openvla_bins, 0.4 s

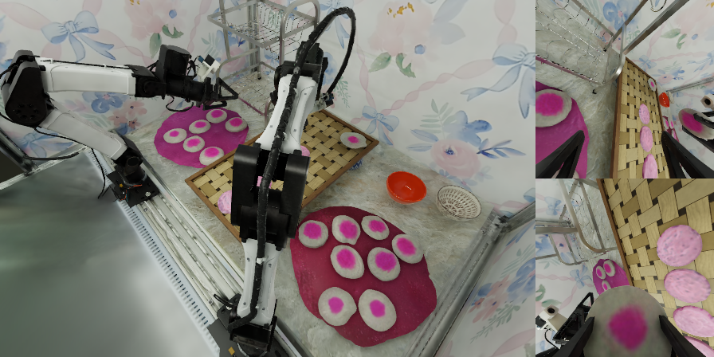R 41 -169 700, -17 2 98, 29 96 3, 65. L -125 -252 805, 86 7 51, 51 0 -86, 91. Camera 672, 0 -62 -79

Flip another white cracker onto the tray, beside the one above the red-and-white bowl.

170 132 158 127 177 51 149 86 118 170 134 61 178 254
